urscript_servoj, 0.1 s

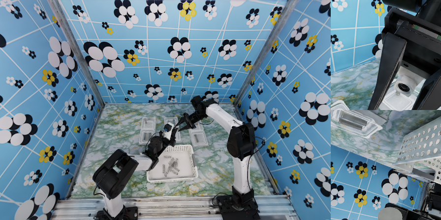R joints 17 123 109 -68 -54 80, 386 -51 181, -15 80 -58, -89 -37 -28, 30. L joints -41 105 42 62 2 -2, 369 -27 193, 72 -69 -1, -69 -72 4, 11. Camera -74 84 878, 66 -7 -75, -10 -99 1
servoj([0.2894, 2.1410, 1.9026, -1.1839, -0.9458, 1.3927]) # right
rq_move(172) # right
servoj([-0.7219, 1.8245, 0.7413, 1.0895, 0.0413, -0.0398]) # left
rq_move(226) # left

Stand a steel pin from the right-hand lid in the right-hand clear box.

servoj([0.2473, 2.1436, 1.9545, -1.2787, -0.9437, 1.3171]) # right
rq_move(169) # right
servoj([-0.7219, 1.8254, 0.7410, 1.1036, 0.0413, -0.0403]) # left
rq_move(255) # left
